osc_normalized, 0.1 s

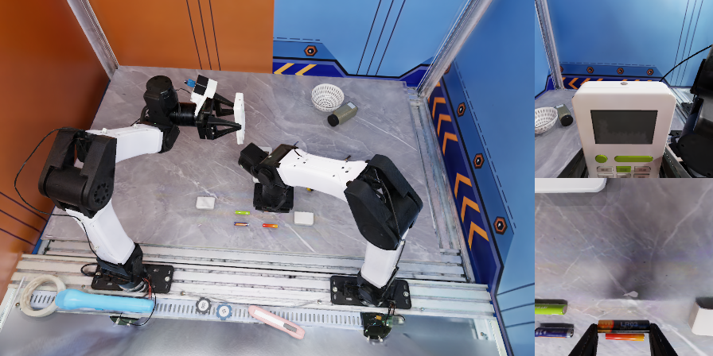R 204 -42 42, 2 4 -100, 0 -100 -4, 42. L 351 58 246, -1 -100 0, -100 1 3, 54. Camera -162 -40 842, 50 2 -86, 6 -100 1

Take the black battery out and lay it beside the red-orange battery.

[-0.002, -0.001, -0.008, -0.006, -0.002, -0.006, 0.14, 0.000, 0.000, 0.000, 0.000, 0.000, 0.000, 0.72]
